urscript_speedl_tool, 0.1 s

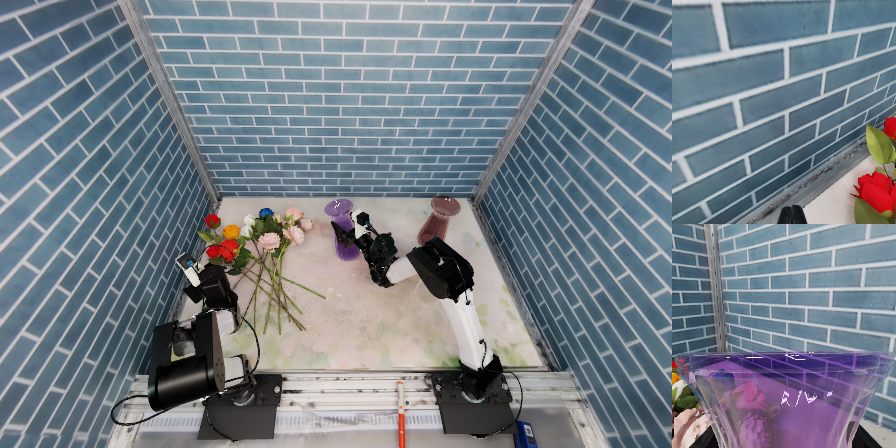R 31 705 627, -64 -20 74, 76 -1 65, 68. L -425 720 427, -79 17 59, 59 -1 80, 0. Camera 876, 1 76 65, 100 -1 0

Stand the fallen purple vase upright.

speedl(in_tool([0.023, 0.009, -0.044, -0.02, -0.13, 0.01]), a=5) # right
rq_move(182) # right
speedl(in_tool([0.000, 0.000, 0.000, 0.00, 0.00, 0.00]), a=5) # left
rq_move(255) # left
